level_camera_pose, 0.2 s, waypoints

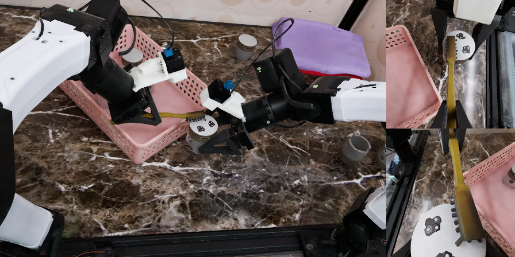R 131 573 468, -80 58 -12, -13 3 99, 55. L 28 522 456, 67 74 10, 28 -13 -95, 10. Camera 703, 15 76 64, 98 -19 0
R533643367420558488487503599055 L507631364567574510528487405010

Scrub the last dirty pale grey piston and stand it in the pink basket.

R531642366418556486484501599014 L507630364566575509527487405000
